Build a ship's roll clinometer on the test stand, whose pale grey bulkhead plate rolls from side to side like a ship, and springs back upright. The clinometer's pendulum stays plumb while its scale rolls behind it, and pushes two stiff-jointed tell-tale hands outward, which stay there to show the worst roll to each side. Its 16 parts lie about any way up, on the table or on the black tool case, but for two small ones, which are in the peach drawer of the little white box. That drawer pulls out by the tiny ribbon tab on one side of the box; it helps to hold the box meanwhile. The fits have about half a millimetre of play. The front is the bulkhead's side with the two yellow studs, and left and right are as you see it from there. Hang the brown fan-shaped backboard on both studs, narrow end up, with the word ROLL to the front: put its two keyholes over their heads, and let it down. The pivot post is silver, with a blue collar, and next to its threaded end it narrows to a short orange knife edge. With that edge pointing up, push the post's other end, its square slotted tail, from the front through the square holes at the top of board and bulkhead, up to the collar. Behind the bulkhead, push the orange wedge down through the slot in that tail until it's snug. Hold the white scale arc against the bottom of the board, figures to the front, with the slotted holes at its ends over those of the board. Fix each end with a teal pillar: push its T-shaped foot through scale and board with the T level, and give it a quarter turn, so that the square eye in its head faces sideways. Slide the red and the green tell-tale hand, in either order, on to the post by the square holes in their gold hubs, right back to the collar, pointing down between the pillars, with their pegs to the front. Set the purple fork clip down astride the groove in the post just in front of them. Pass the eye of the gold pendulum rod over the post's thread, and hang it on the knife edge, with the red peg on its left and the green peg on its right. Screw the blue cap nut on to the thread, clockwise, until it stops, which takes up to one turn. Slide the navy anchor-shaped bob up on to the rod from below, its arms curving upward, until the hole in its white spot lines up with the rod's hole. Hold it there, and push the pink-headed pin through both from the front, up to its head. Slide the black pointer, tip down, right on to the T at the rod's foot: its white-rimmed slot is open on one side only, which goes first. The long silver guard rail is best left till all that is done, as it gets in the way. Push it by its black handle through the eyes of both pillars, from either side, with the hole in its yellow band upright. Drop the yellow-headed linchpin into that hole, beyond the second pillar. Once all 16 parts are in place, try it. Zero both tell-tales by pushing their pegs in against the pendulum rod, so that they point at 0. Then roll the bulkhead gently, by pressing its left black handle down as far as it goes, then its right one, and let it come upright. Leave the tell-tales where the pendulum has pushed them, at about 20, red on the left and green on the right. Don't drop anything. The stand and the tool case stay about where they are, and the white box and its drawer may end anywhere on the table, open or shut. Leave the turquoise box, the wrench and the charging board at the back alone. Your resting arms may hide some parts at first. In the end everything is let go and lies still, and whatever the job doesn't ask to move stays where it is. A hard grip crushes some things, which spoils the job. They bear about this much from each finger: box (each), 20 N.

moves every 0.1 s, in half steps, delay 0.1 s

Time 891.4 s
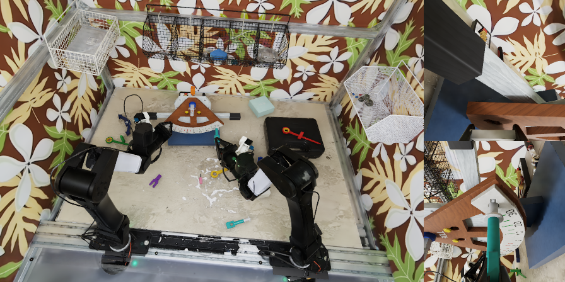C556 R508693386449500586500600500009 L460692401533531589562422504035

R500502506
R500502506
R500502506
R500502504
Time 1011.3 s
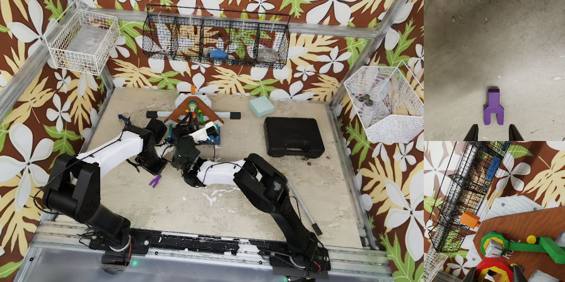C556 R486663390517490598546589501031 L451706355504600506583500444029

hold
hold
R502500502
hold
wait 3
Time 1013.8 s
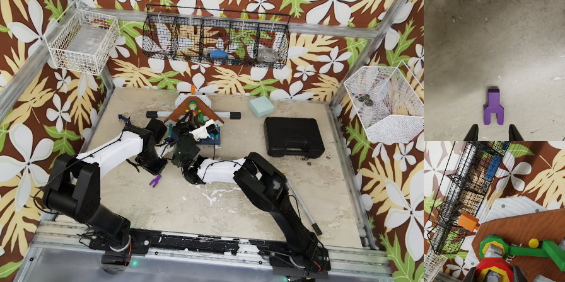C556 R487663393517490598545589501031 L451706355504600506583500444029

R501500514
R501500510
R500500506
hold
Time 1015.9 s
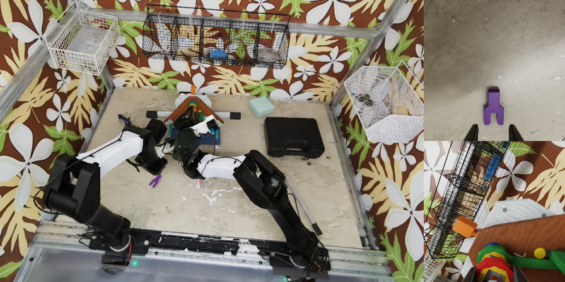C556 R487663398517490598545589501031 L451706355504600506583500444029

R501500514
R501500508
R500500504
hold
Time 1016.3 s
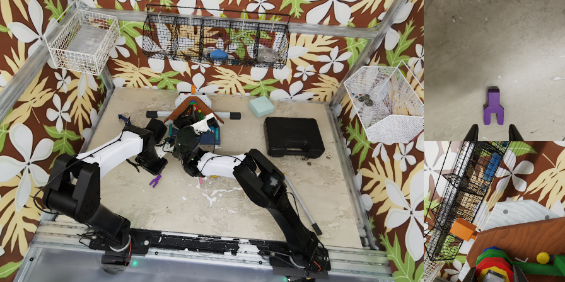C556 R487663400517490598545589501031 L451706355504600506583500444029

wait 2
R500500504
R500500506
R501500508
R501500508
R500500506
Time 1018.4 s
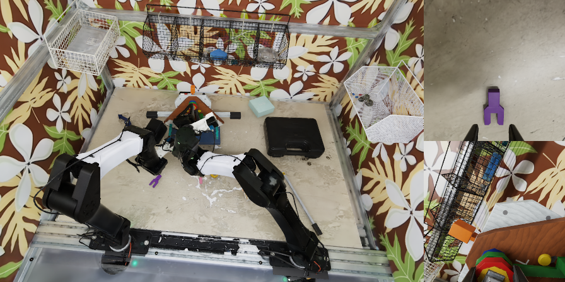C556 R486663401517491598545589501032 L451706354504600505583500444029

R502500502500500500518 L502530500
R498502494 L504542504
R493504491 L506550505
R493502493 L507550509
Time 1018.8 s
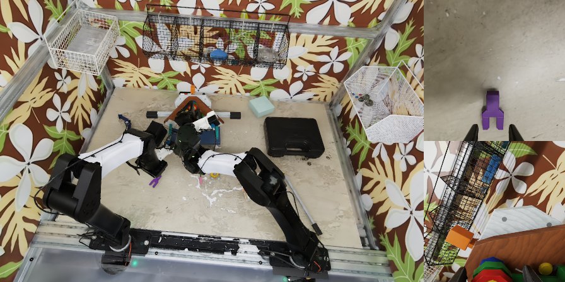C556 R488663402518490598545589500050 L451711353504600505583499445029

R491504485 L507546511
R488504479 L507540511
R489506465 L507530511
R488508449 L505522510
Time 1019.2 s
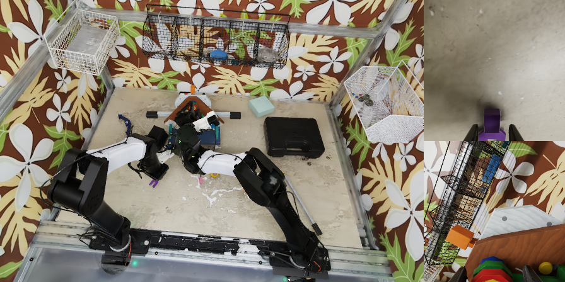C556 R487663401518490598545589501050 L451717354504600505584499445029

R492506454 L505514508
R496498454 L502512504
R505488457 L502510500
R509488457 L502510500
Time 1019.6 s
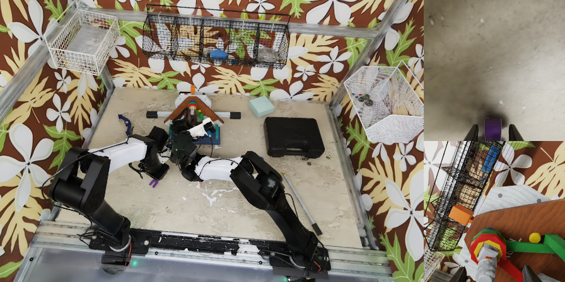C556 R484666396516491598546589500050 L452717355505600507584500445029

R507484457 L500510500
R507476461 L500510500
R509472467 L500508500
R512470471 L502504500
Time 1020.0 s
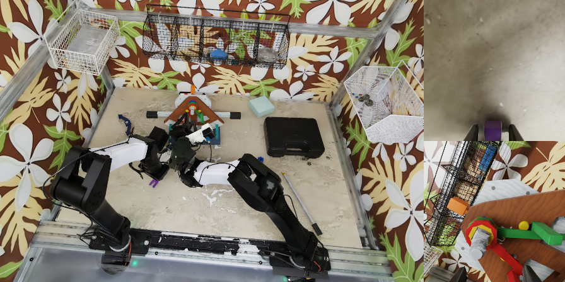C556 R483669391516492598547588500050 L452719355504600505584499445029

R512470471
R512468469
R510466469
R510464475
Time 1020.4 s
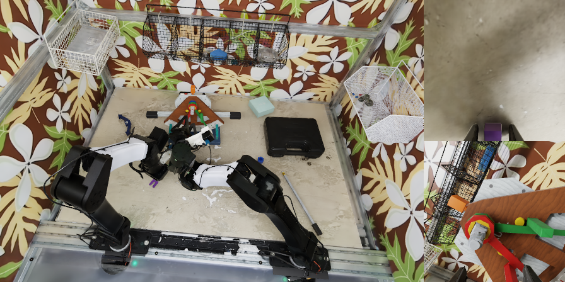C556 R483670389517492598547588500050 L452719355504600505583499445029

R513462481
R515462485
R515462485
R513464485
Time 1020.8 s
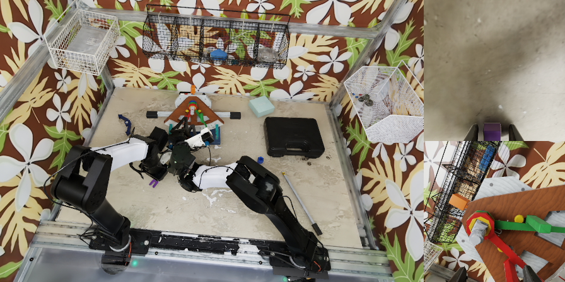C556 R483669388517492598547588500050 L452719355504600505583499445029

R513462485
R511464487
R505476492
R504492496
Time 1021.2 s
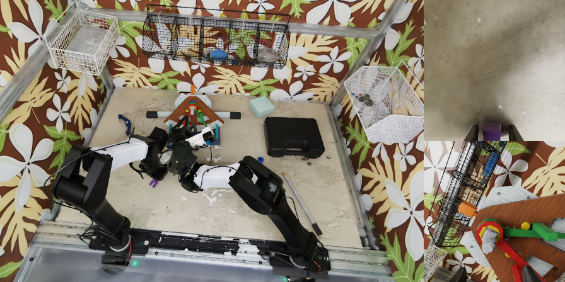C556 R484664387518490598544590501050 L452719355504600505583499445029

R500506500
R498510502
R498508502
R498506502
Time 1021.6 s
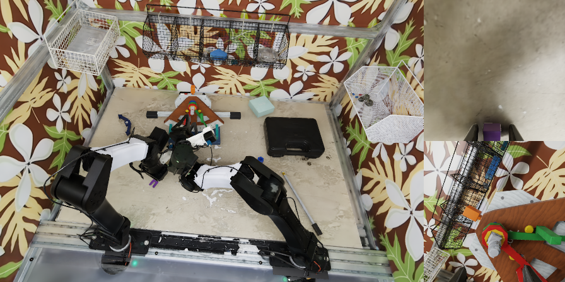C556 R484664386518490598545589501050 L452719355504600505583499445029

R498506502
R498506502
R498506502
R498506502
R498506502
R498506500
R498504500 L500500500502500500471
R498504500 L500500500502500500471
R498504500 L498500500502500500488
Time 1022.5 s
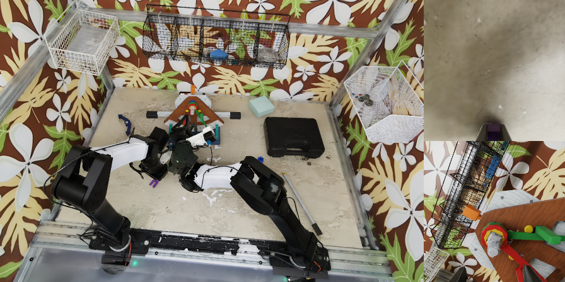C556 R484664386518490598545589500050 L452719355504600505583499445013

R498504500 L498500500500500500488
R498504500 L498500498500500500488
R498504500
R498504500
R498504500
hold
hold
R498504500
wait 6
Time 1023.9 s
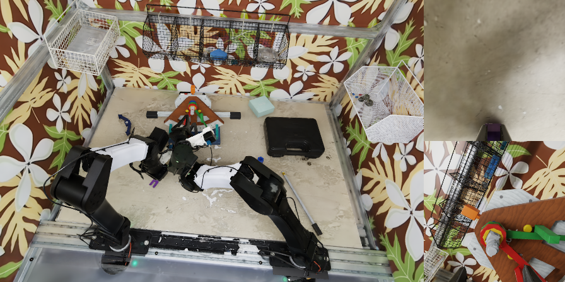C556 R484665386518491598545589500050 L452719355504600506583500445013

hold
hold
R502498504502494496500
R506496505501492492500
R511496507505482482496
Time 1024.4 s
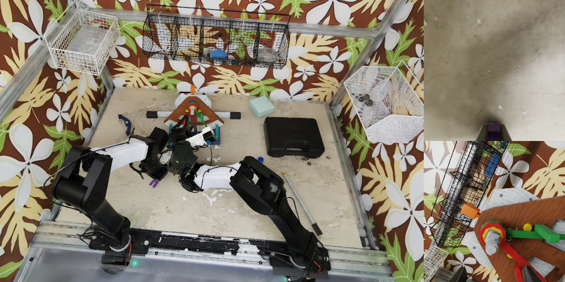C556 R484666386516490598547588501050 L452719355504600506583500445013

R513486507510476475500
R517468507514470471492 L500490502
R519442509520466472494 L500482502
R518424505522464474493 L504458506506498500490
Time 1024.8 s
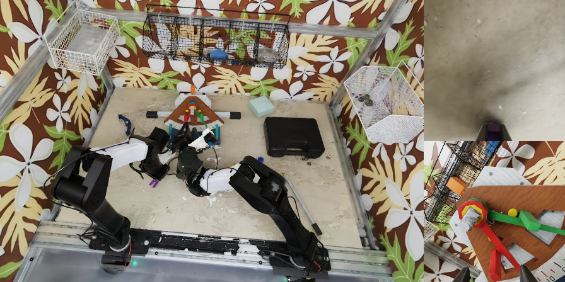C556 R484673387500490600563578508042 L452719355504600506583499445013

R514422503524462476495 L509434511510498497490
R510430499524460472493 L517412533523494492490
R508438499524460470495 L528402548533490489490
R510442499524460472494 L532404554539488489490
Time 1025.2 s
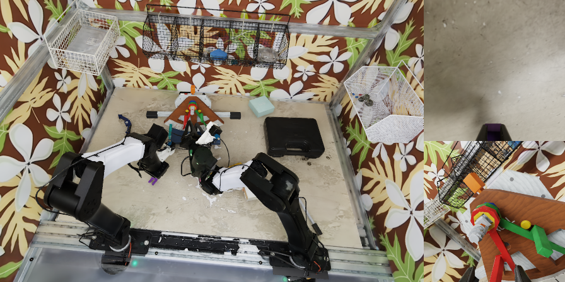C556 R486671388478487597571566525034 L453710357507599514584502446013

R512442499524462474500 L535406555541486489490
R510442497520468480500 L526424548535486489490
R516446497523470482500 L529418556539486487490
R520454496522468480500 L531410564545484484490
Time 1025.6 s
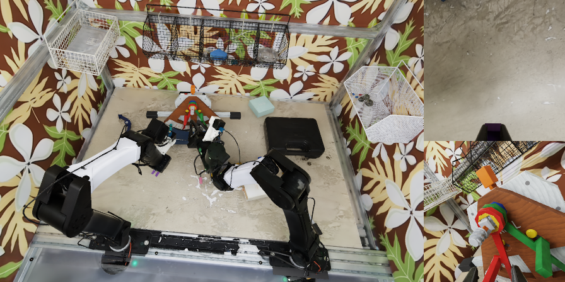C556 R487669389460486591574554541031 L456700360509595528586507450013

R522460496521472482500 L533414564543486486490
R526458500523472482500 L536404569547486484490
R524456498525468482500 L536398571549484482490
R522454496523472484500 L531406566545486482490
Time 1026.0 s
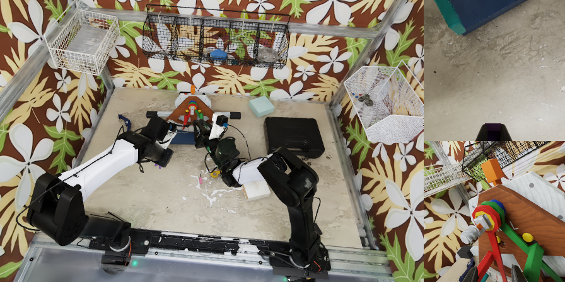C556 R491671391446488583573543554031 L460692366511589544589511456013

R526458496523472482500 L534398568549486482490
R526460496524470480500 L536390569551484482490
R524466496521474482500 L535396563547486482490
R528468498522470478500 L536386567551484480490
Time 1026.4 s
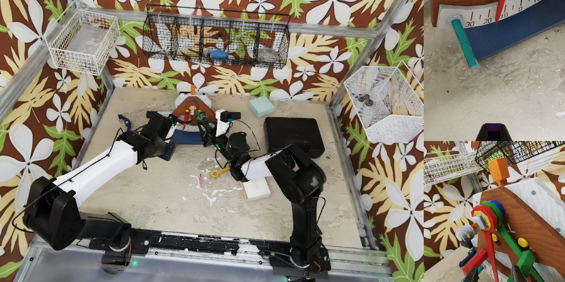C556 R495672393434489574568532566031 L463683372512580559591514462013

R528470494524466476500 L534380570554484478490
R523464492523472482500 L529394560547486480490
R524462494522472480500 L531386562550486478490
R520460494524468478500 L533376566554484478490
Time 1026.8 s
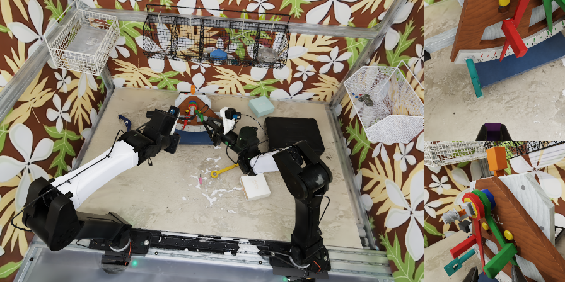C556 R499675394423496564561522576031 L466675378512569571593516468013

R518454497525472482500 L531382560550486478490
R524452502527472484500 L533374562552486476490
R524456500527472482500 L533372564554484476490
R520456496525474484500 L531384558548486478490
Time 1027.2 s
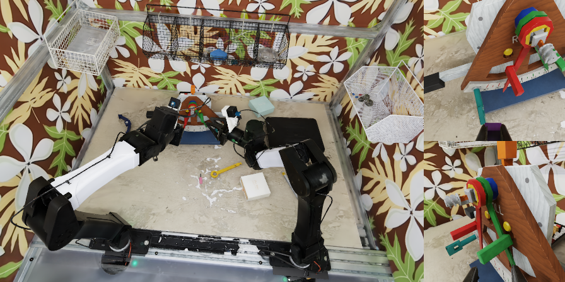C556 R501676394414501551551512585031 L470665384512554583596516476013

R518458497521480488500 L537382559552486478490
R514458495519484490500 L537380561556484475490
R510456497516490495500 L532394550548486478490
R510452501516494499500 L538398547550484476490
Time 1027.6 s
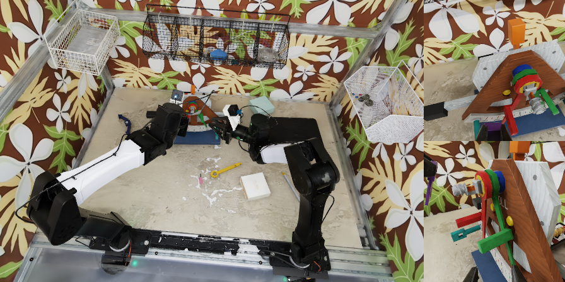C556 R503677394410505542543507590031 L475657390510538592598514483013

R510450503516498501500 L540402543550484476490
R510448503514502503500 L539412537546486476490
R510448505514504503500 L535420533544486476490
R511448507514504505500 L528424528542484477490
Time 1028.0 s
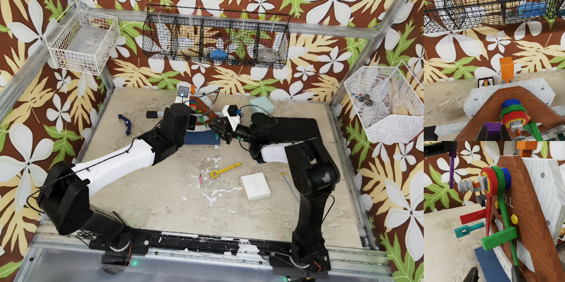C556 R503677393409506541541506591031 L480651395507522597599511491013

R511450507514504503500 L528432524540486477490
R508462505510504503500 L522442518533488481490
R504480504506502502500 L515452515529490484490
R500496502 L513462513525492484490
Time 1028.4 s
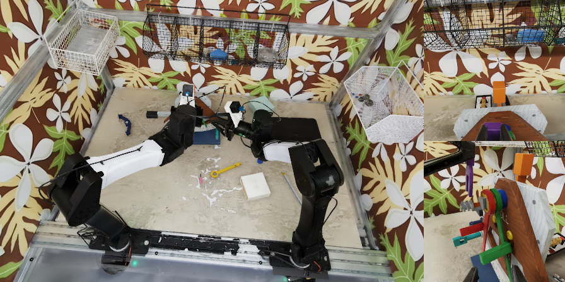C556 R504670394409502542542501591031 L483647397502510600600506497013

R500504502 L515472511523494486490
R500504502 L515480507517496489490
R500504502 L510488505513496491490
R500504502 L508488503511498491490
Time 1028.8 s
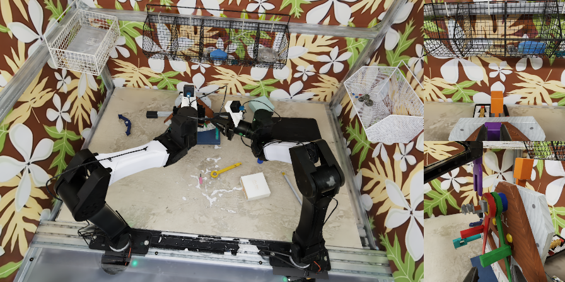C556 R504670394409502542542501591031 L485647398500504600600503500013

R500504500 L506488504509498493490
R500504500 L508490503508500495490
R500504500 L508488503508500495490
R500506500 L508488501508500495490
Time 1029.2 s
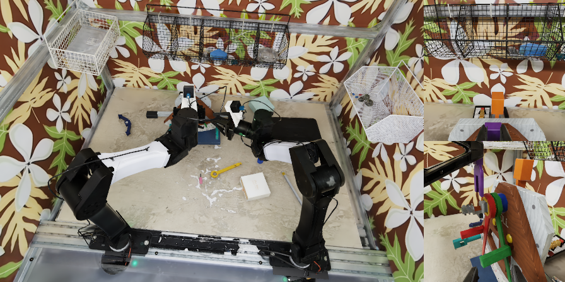C556 R504670394409502542542501591031 L484647398499502600600502501013

R500506500 L508488501506500496490
R500506500 L510490503506502496490
R500506500 L508490503506502496490
R500506500 L506490502
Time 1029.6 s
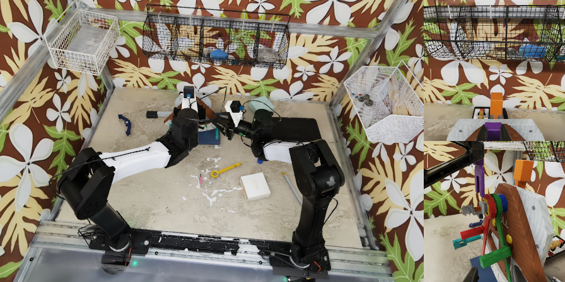C556 R504670394409502542542500591031 L485647399499501600600501501013

R500506500 L504488502
R500506500 L502490500
R500506500 L502494500
R500506500 L502496500
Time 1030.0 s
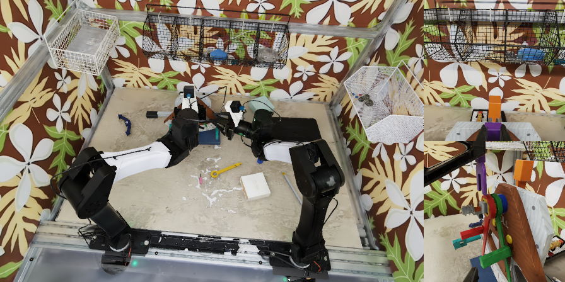C556 R504670394409502542542500591031 L485646399499499600600500501013

R500506500 L502496500
R500506500
R500506500
R500506500
R500506500 L500496502
R500506500
R500504500
R500504500
hold
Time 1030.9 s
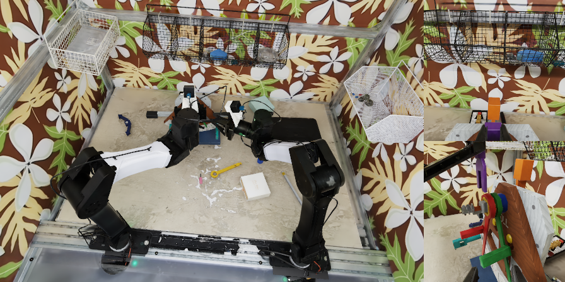C556 R504670394409502542542501591031 L485645399499499600600499501013

hold
L500506500
L500510500
L498514502
L498518502
L498520500
L496522500
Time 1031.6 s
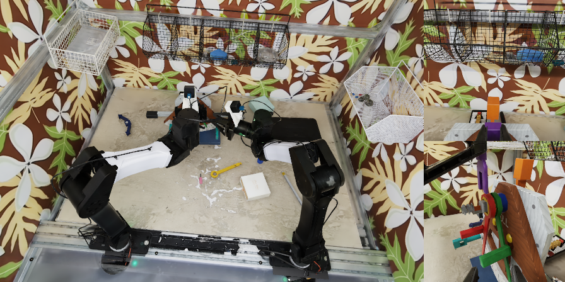C556 R504670394409502542542501591031 L486646399499499600600499501013

L496522498
L496522498
L496522498
L496522498
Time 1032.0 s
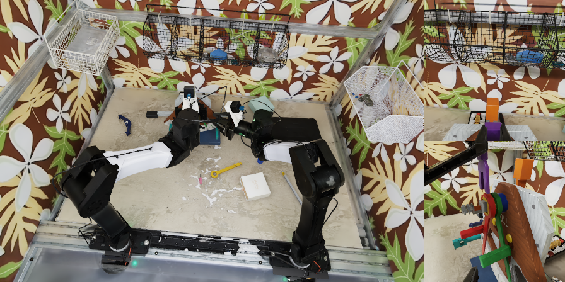C556 R504670394409502542542501591031 L486646399499498600600498501013

L496522498
L496522498
L496520498
L500512500
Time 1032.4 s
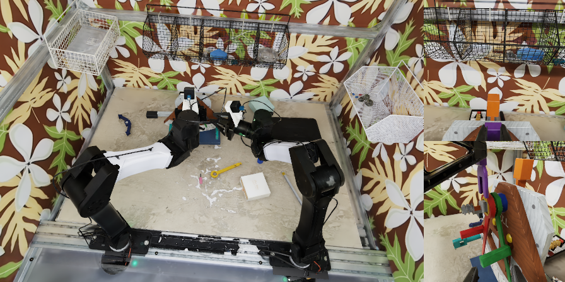C556 R504670394409502542542501591031 L485648399499499600600499501013

L500504500
hold
hold
hold
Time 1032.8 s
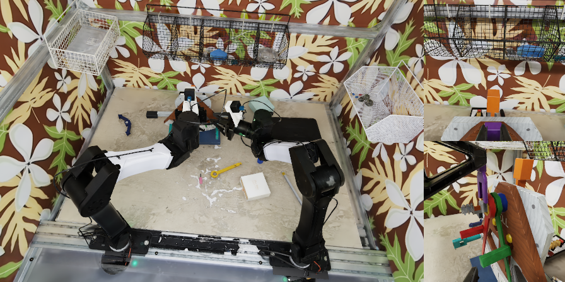C556 R504670394409502542542501591031 L486649399500499600600499500013

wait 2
L498500500
L496500502
L496502502
L496500502
L496500502
L496498502
L496498502
L496498502
L496498502
L496498502
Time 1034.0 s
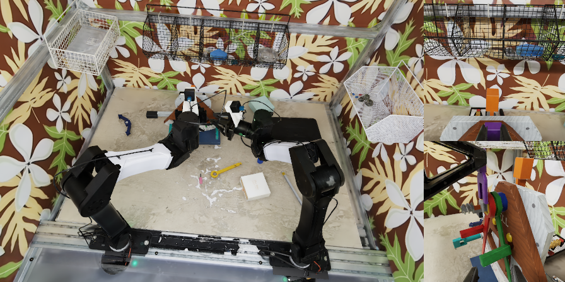C556 R504670394409502542542501591031 L486649399500499600600499500013

hold
hold
hold
hold
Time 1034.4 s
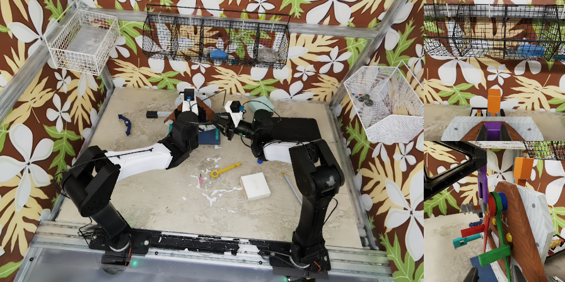C556 R504670394409502542542501591031 L485649399500499600600499500013

L500502500
L500506500
L500510500
L500514500
L500518500
L500520500
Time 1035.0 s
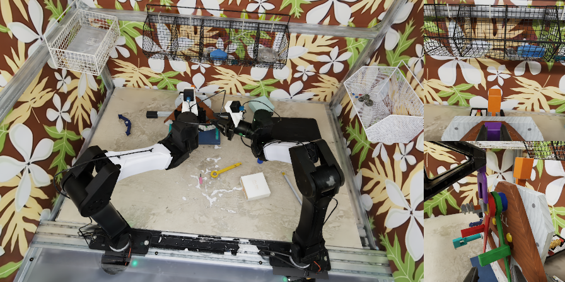C556 R504670394409502542542501591031 L485650399500499600600499500013

L500516500
L502514500
L502516502
L502516502
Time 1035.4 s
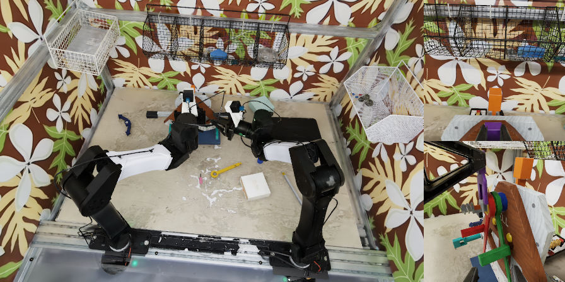C556 R504670394409502542542501591031 L485650399500498600600498500013

L502516500
L502512500
L500504500
hold
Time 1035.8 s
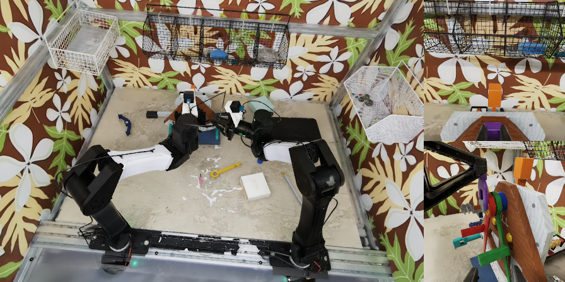C556 R504670394409502542542501591031 L485651399500499600600499500013

hold
L500508500
L500512500
L500516500
L500518500
L500518500
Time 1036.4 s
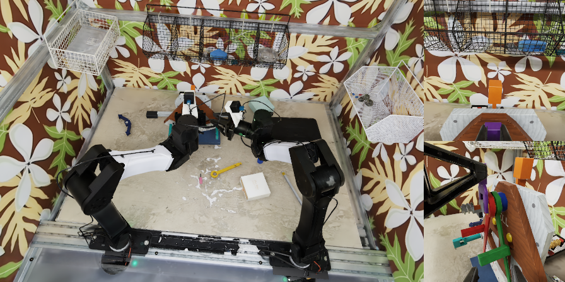C556 R504670394409502542542501591031 L485653399500499600600499500013

L500518500
L502512500
L500506500
L500506500
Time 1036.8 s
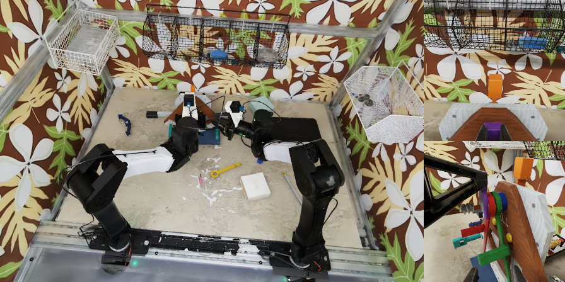C556 R504670394409502542542501591031 L485655399500499600600499500013

L500506500
L500506500
L500506500
L502506500
L502506500
L500506500
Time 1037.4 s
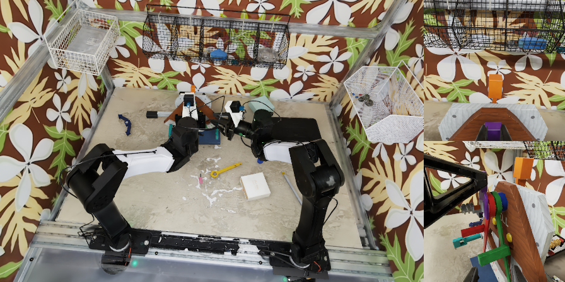C556 R504670394409502542542501591031 L485655399500498600600499500013

L500506500
L500506500
L500506500
L500506500
L500504500498500502514
L500504500498500502512
L500504500498500502510
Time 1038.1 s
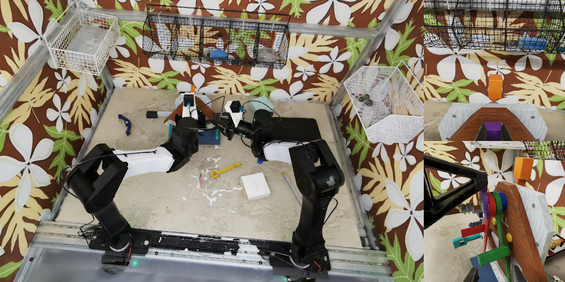C556 R504670394409502542542501591031 L485656399500500600600500500024

L500494500
L500484498
L500484498
L500484500
L500486500
R496504496502498496500 L500486494
R491510491501494490500 L501486488
